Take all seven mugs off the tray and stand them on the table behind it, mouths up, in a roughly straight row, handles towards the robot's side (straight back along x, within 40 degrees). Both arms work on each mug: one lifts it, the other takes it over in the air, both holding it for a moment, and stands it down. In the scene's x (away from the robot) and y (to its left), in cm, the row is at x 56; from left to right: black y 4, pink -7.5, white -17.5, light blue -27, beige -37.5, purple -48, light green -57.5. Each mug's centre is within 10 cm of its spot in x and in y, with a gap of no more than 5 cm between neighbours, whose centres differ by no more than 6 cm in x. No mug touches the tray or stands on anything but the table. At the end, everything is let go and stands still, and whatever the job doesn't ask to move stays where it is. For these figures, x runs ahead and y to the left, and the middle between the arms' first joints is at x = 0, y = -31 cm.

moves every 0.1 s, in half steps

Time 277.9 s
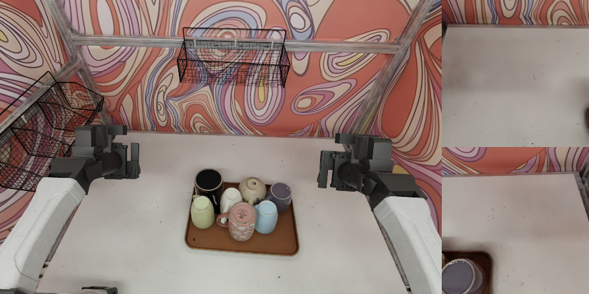C547 R581644351504566575600501494074 L427646362502567574600500497073

L524504504492504499500
L549510509484510495500
L571520509474514496500
L586544500462516494500
L577558487456512497500
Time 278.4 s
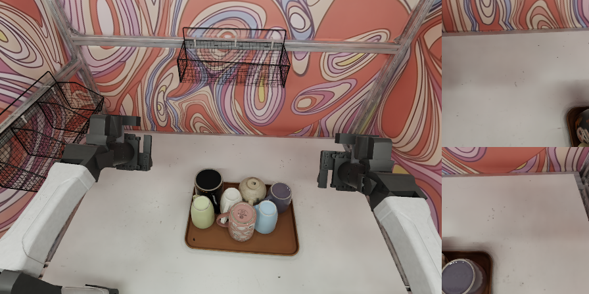C547 R581644351504566575600501494074 L438643367511569571599498487073

L575562475452512497500
L574560469452510499500
L576556467454510501500
L580558461452510503500
L577560457452510505500
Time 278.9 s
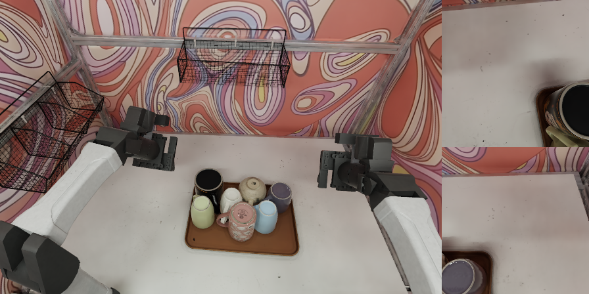C547 R581644351504566575600501494074 L455648366518581556597494478073

L575560455452510507500
L573562449453510511500
L570562443453510513500
L566560442453508513500
L541550449463504512500
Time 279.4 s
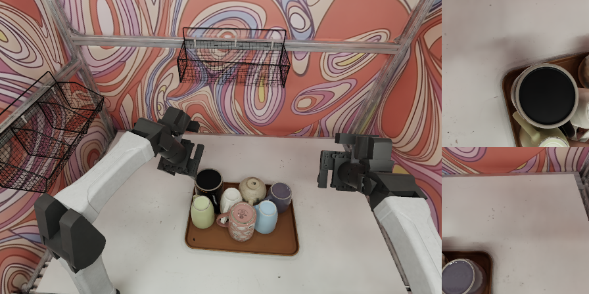C547 R581644351504566575600501494074 L472654361520590538595492469073

L531546450465502512500
L525542450467502514500
L529540454469502514500
L529542456471504514500
L519542459473502514500
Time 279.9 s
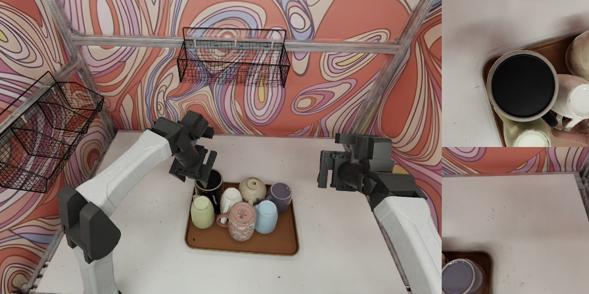C547 R581644351504566575600501494074 L480657357518594529594492466073

L510538463475500512500
L506534468477498512500
L506534470479500511500
L510534469479500511500
L510534467479500511500
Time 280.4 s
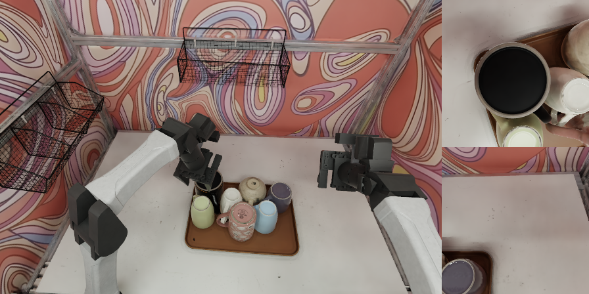C547 R581644351504566575600501494074 L482658354516596524593493465073

L508534469479500511500
L502530472481500511500
L498528476483500509500
L495528478485498509500
L495526478485498509500
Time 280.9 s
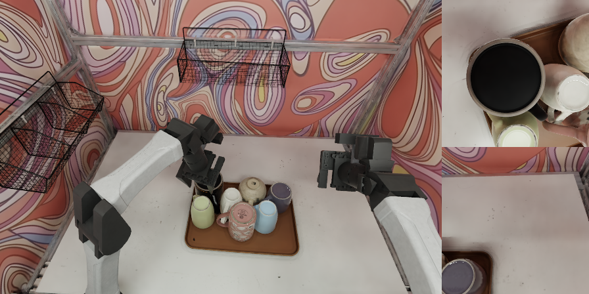C547 R581644351504566575600501494074 L484659353516596522593493464073

L495526478485498509500
L495526480485498509500
L497524482486498507500
L497516488490500505500
L499506492
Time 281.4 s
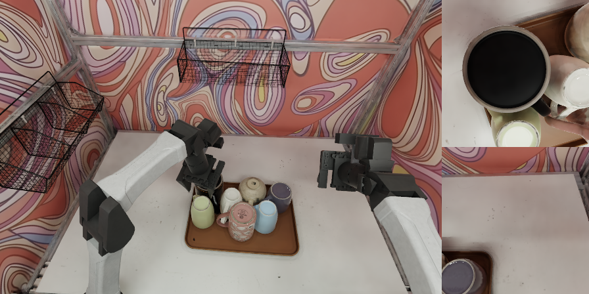C547 R581644351504566575600501494074 L483662351512598516594495466073

L500502496
hold
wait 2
L504524498502498504500
L504544496505496508500
L504556494507494510500
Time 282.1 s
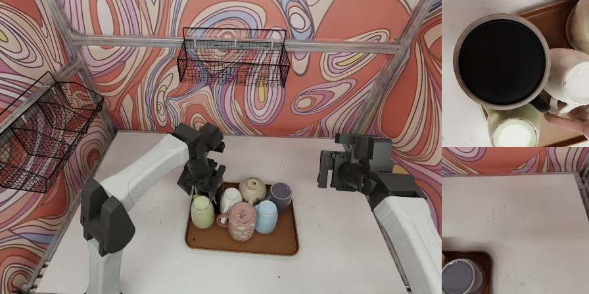C547 R581644351504566575600501494074 L483666348509599512594495466073

L504550504510494507500
L503532520516494503500
L502520528520494499500
L500516528518496499500
L500512524518496501500
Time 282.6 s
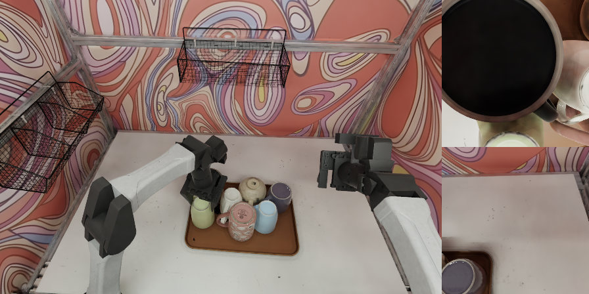C547 R581644351504566575600501494074 L484675346506599511594498467073

L499506522518496499500
L499508522516498499500
L499508520514498499500
L501504520514498497500
L501500520514498497500
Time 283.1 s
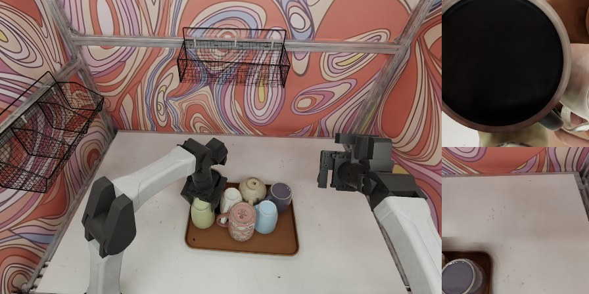C547 R581644351504566575600501494074 L484677347505599513595500468073

L501500518514498497500
L501496518514498497500
L501496518514498497500
L501494516512498497500
L501492516512498497500
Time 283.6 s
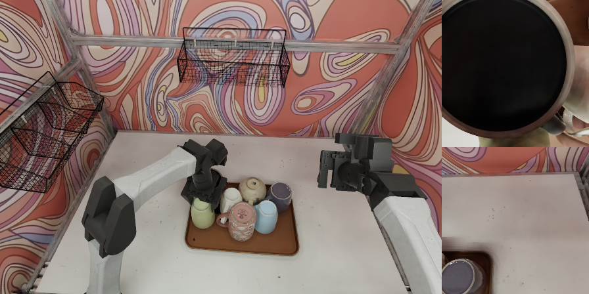C547 R581644351504566575600501494074 L484678348505599514595500468073

L501490514512500497500
L501490512510500497500
L501490508508500497500
L498492504
L496496498
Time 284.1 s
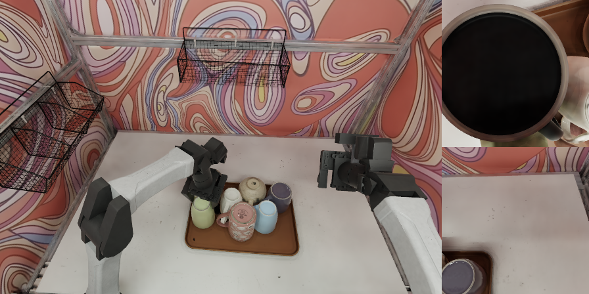C547 R581644351504566575600501494074 L485677350507598519595500468073

L496500496
L496502494
L496502494
L496502494
L498500496
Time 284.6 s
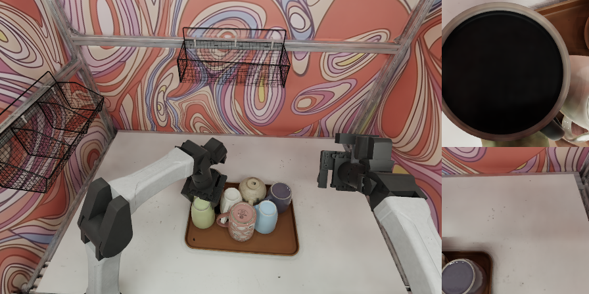C547 R581644351504566575600501494074 L484677350506598519595500468073

hold
hold
L498500498498500502460
L498500498498500502460
L500500498498500500460
L500500498498500500460
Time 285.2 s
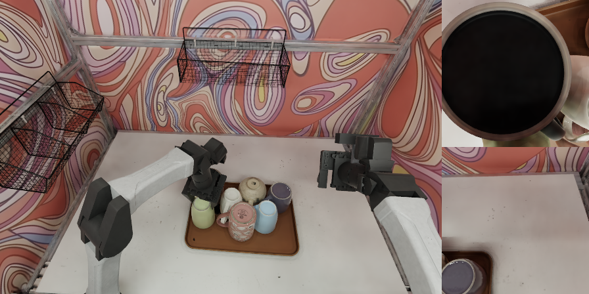C547 R581644351504566575600501494074 L484677350506598520595500468066

L500498498498500500460
hold
R491496513504500506465 L501494490498494500490
R482494525509500511465 L503488482498488500490
R471490540513502521479 L502474470500480500490
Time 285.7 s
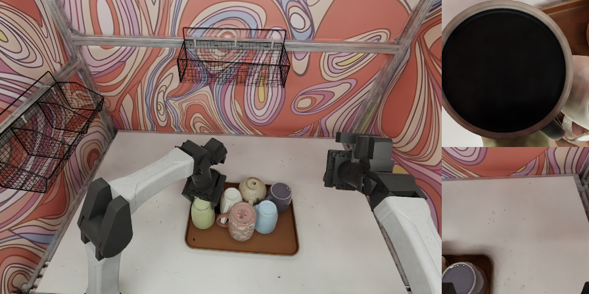C547 R581643353504564577600503493037 L484677349505598519596501471066

R459488551518500527500 L502460462500474498490
R450490557518498531505 L496432464506478494490
R444494560516496533500 L488408475511480489490
R451504549510496529500 L487412487513486489490
R453504545508496530500 L488406495515490489490
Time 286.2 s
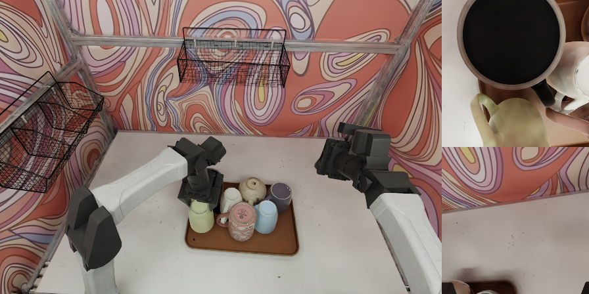C547 R575638361496554584598518493039 L483667342505598520598499480066

R453504543508496530500 L490402499517492487490
R451504543508494530500 L490400501517494487490
R447504544508492532500 L488392499519494485490
R445502544508492532500 L488388499519494483490
R450506537506492528500 L488404499515494485490
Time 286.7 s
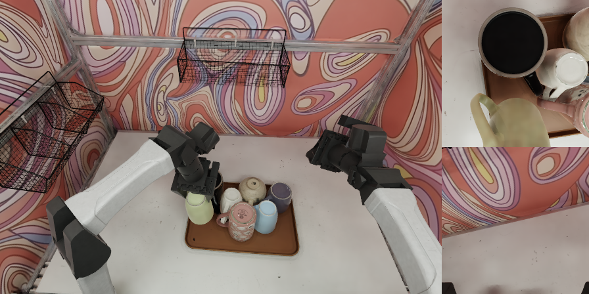C547 R569634368488544589594534496039 L482651341511595528598494480066

R444504538506490532500 L498418502511488479490
R440502540508488536500 L507430508504482474490
R433500542509486540500 L521446519498474464490
R428500541509486542500 L532454528493468456490
R426502537507484542500 L544460533489466451490
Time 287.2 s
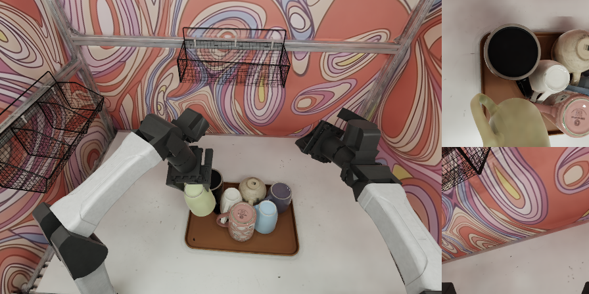C547 R560629375476531592586551505039 L482642342519594530598483493066

R428500533505482542500 L552462537486468445490
R430498531505480542500 L561458544486468443490
R430498527503480542500 L565456552486468441490
R427498521503478540500 L566450560488470439490
R427498517503476540500 L566448566488470437490
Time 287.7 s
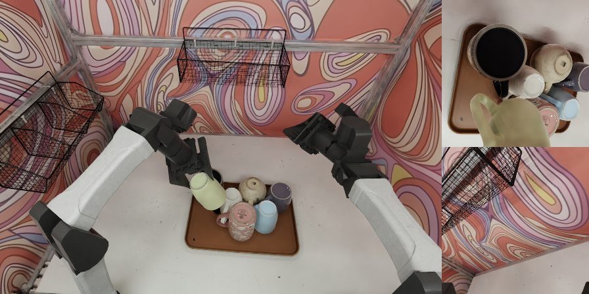C547 R549622381463516591571569517039 L487638346535590525590460517066

R429500513501474540500 L563442568486470437490
R431502511501474540500 L559436568486472437490
R432502506498472538500 L555428569486474435490
R432502500498470538500 L549424569486476435490
R434500496496470536500 L543418569486478435490
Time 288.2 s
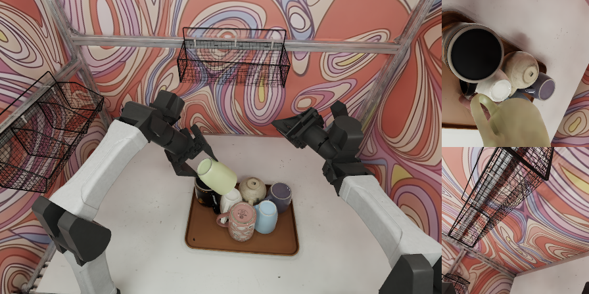C547 R539616382449501586551581529039 L491632354554581523571442540066

R433502492496468534500 L539414570486478433490
R435504488494466534500 L530410566484480433490
R437506484494466532500 L524406565484482433490
R441510480492464531500 L516404565482486433490
R440510476492464531500 L510400563484488433490
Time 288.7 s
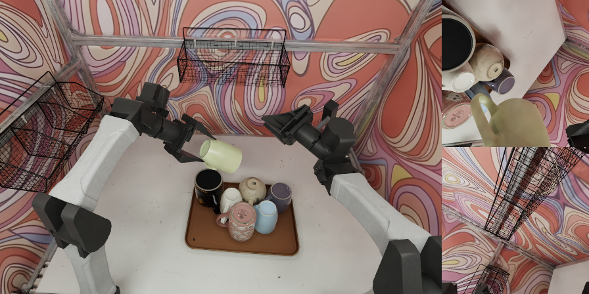C547 R530610380437487576528588539039 L492622364571567523544433560066

R442512472492462529500 L500394560482492433490
R444516470490460527500 L490392557482494433490
R448518467490460525500 L481388551482498433490
R454522467489462521500 L477394544484500437490
R462526472489470515500 L482408531489504447490
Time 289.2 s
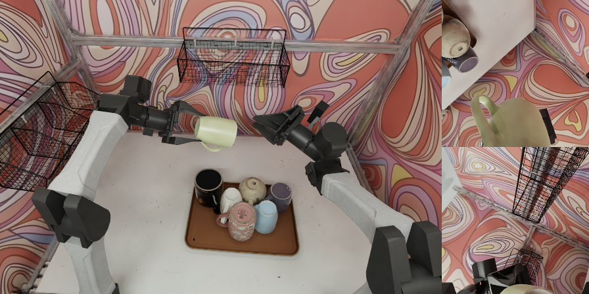C547 R522606375426475562506590543039 L487610373585547522516436575066

R469528478489474511500 L481418523493506454490
R475532482489478509500 L483426519495510460490
R477536487488480507500 L481432519498510464490
R477542491486482503500 L479440517500510466490
R478542493486484503500 L481448513502508470490
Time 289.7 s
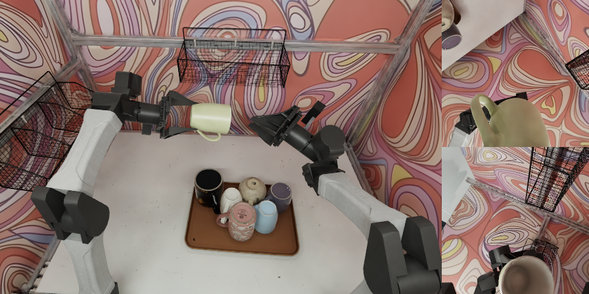C547 R519604372422470555497590544039 L484602376591535520505441580066

R480542495486486501500 L485454511504508474490
R482542495488488501500 L487460509505510478490
R482544497488488501500 L484464507503510478490
R482544497486486501500 L483466509501510478490
R480548497486486501500 L481466511503508480490
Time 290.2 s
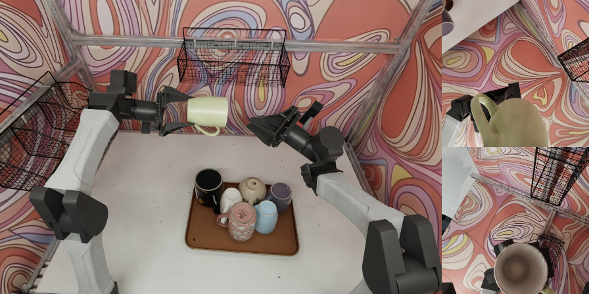C547 R518603370420469552493590544039 L482599377594529519501443582066

R482546499486488499500 L485472511505508482490
R484546501486490499500 L489476509507508486490
R486544503486492497500 L493480508507508488490
R486546503488494497500 L492482507507508488490
R486546505488494497500 L493482508507508488490
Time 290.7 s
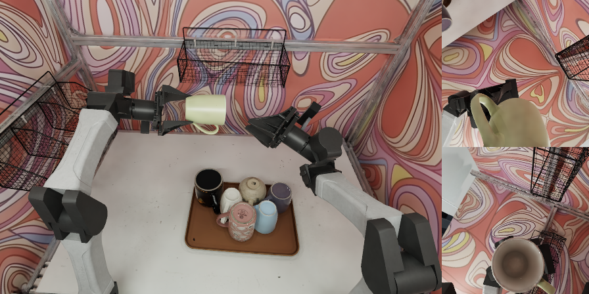C547 R517605369419469550492590542039 L481598377594527519500444583066

R488542505488494497500 L492482507507508488490
R494528504492496499500 L494482506507508490490
R498510500 L496484504507506492490
L498484498508504495490
L500486494506502498490
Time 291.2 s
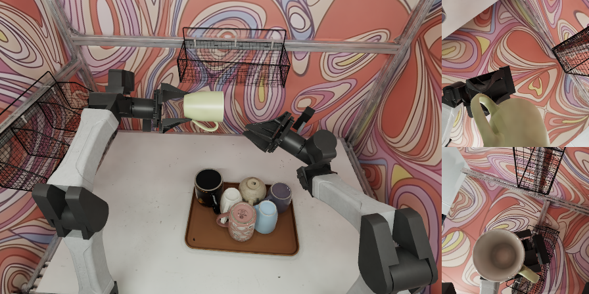C547 R516610370418472550492592537039 L480597379596522517499442582066

L500490494
L500494496
L500496498
L500496498
hold
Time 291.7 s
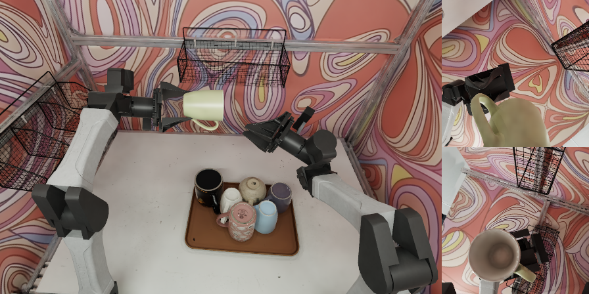C547 R516610370418472550492592537039 L480595378596521516499441581066

hold
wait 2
R485488521498502500500
R469478542
R450470561496504500500
R443470576492508501500
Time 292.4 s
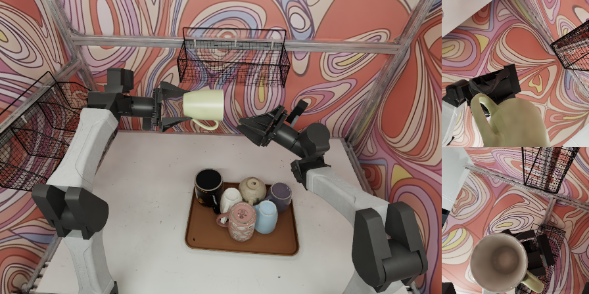C547 R510605373416471546489591539039 L480595378596521516499441580066

R454484571490512499500
R458494565488514497500
R462502557490514497500
R463504548490514497500
R467506540492512497500
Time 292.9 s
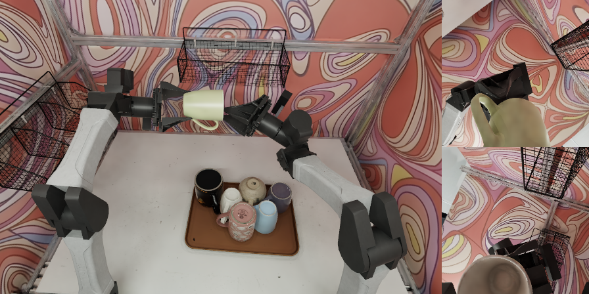C547 R500602379417471548489592537039 L480595378596521516499441581066

R472506538494512496500
R480504535496512496500
R482504533496512498500
R484504531496510498500
R490504531496510498500
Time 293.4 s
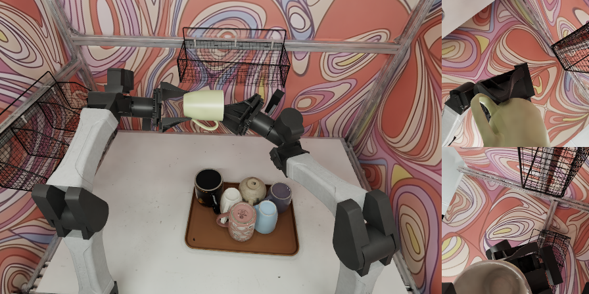C547 R495602380417472548489593536039 L480596379596522517499441581066

R490504531496510496500
R488504529496510496500
R488502527496510496500
R490504527496510496500
R496508526496510496500
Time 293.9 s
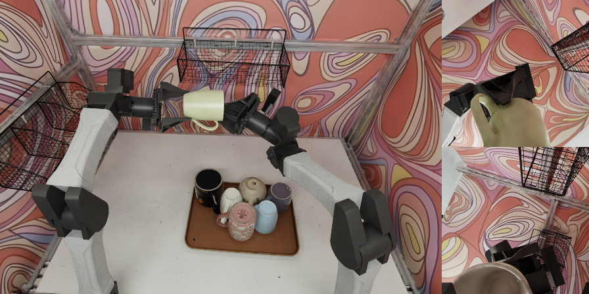C547 R493601380417472548490593536039 L480596379596522517499441581066

R500508528496510496500
R502508528498510496500
R502508528498510496500
R501508522498508498500
R503506516498506498500
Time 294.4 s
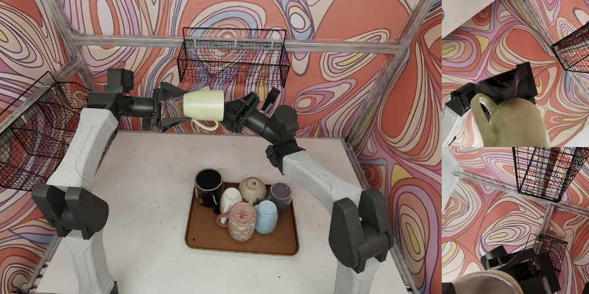C547 R493602383418473552492593535039 L480596379596522517499441581066

R503504508
R502498504
R502496500
R502496500
hold
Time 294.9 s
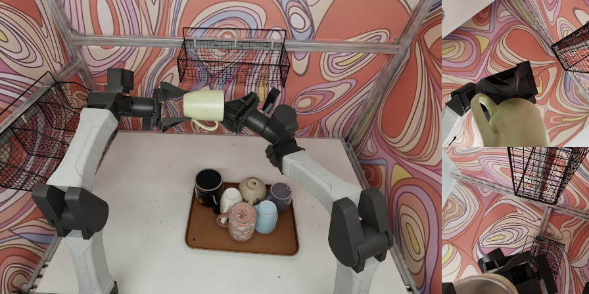C547 R493603384419474553493594535039 L480596379596522517499441581066

hold
R502498500500500500461
R502498500500500500461
R500498498500498500476
R502494498502498502494
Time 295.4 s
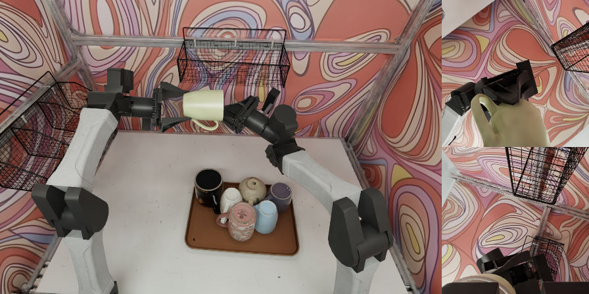C547 R493603384419475553493594534006 L480596378596522517499441581066

R500494496502498502494
R500496496502498502494
R500496496
R500496496
R500496496
R500496496
R500496496
R500496496
R500496496
R500496496
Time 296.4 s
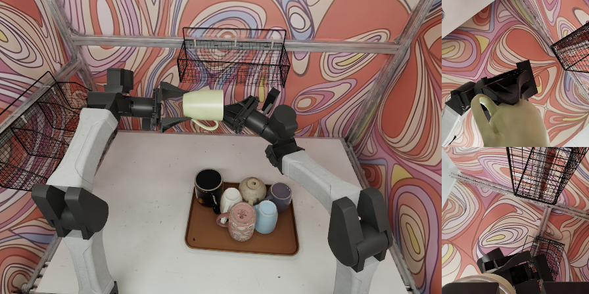C547 R493603384419474553493593535006 L480595378596522517499441581066

R500496498
R500496498
hold
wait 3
L500502500500500500514
L500502500500500500509
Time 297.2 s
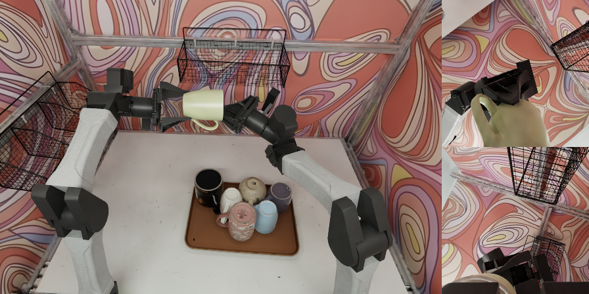C547 R493603384419474552493593535006 L480595378596522517499441581068

L500502500500500500508
hold
R502492498 L500506504
R504488496 L501510508
R504488496 L501512508
R504488498 L482508505
R502488496 L466506504
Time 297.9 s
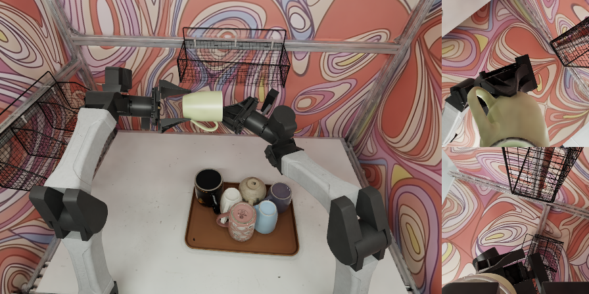C547 R493604384418475552493594534006 L479594377596521517499439580074

R502488496 L448502501
R502488496 L436504502494500500500
R515502517496510496495 L446520505488502501500
R524516535492518493495 L462534506480502501500
R535534552485528487495 L482540507478504501500
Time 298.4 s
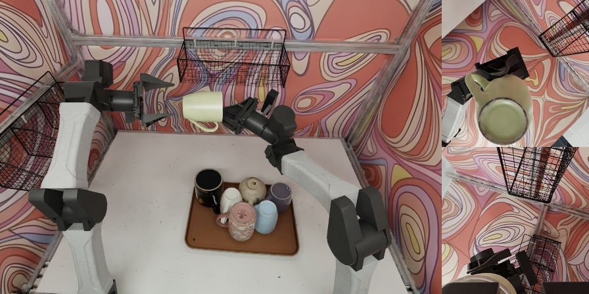C547 R493606385419477554495594532006 L470589376596520519499434575074

R551546569483536481495 L492538507478502499500
R552546567483536481495 L495532508482502499500
R556548564483536479495 L495530510484500499500
R558550560482536477495 L495520508488500501500
R551544551484532477495 L495520508488500501500
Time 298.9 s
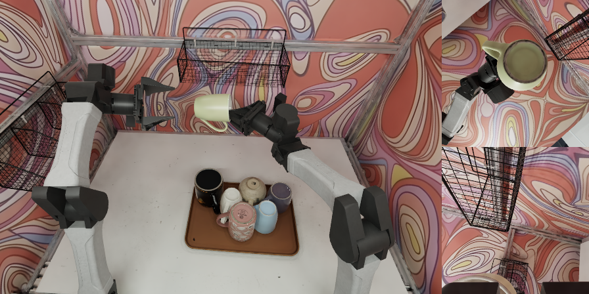C547 R502616396429493570511597520006 L469591376596521517499438578074

R557548546484532475495 L495518508490500501500
R561554544484532473495 L495516510492498501500
R559550538484528475495 L497512510
R564552534484528473495 L498508506
R568552530484528471495 L500508506
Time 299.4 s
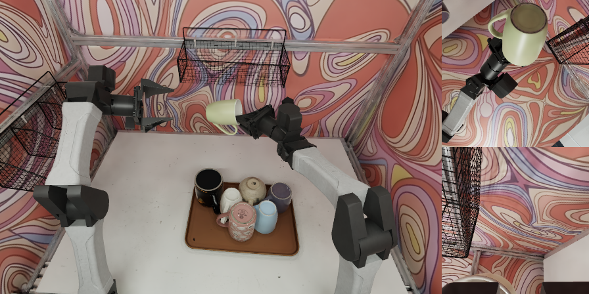C547 R511628403442512580527596505006 L469593376596521517499441581074

R564548526484524473495 L500506506
R567552520484524471495
R571552515482522471495
R567548512484520471495
R570550505482520469495
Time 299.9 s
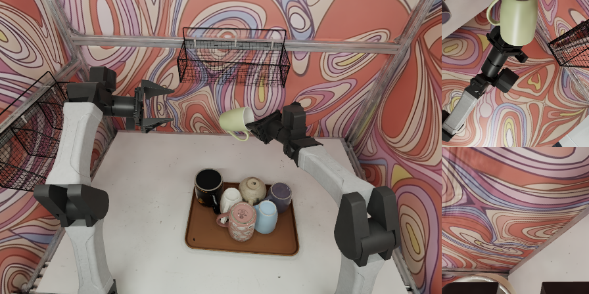C547 R523639407457530585541590489006 L469594377596522516499441581074

R574552501480520469495
R568548498482516471495
R574548497480516469495
R578546497478518467495
R570538497480514471495
